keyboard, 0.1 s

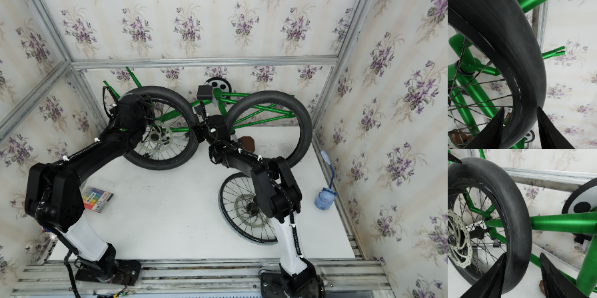R -109 590 684, -52 14 84, 83 -14 54, 52. L -297 506 702, -8 15 98, -2 -99 15, 49. Camera 840, 0 74 67, 100 0 0

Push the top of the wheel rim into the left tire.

R> d1 s2 e1
